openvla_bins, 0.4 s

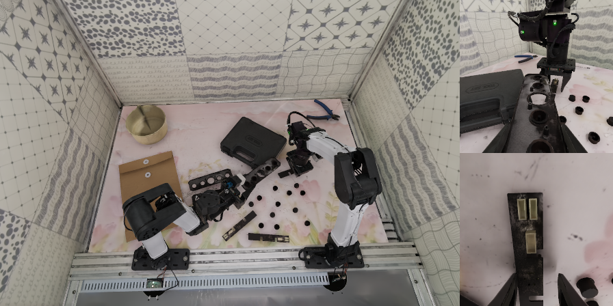R 273 73 1056, 2 52 85, 37 79 -49, 41. L 65 107 924, 76 -52 38, 64 67 -37, 49. Camera 977, -2 -51 -86

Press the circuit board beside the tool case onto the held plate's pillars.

128 132 135 126 129 128 115 128 128 128 128 128 128 69
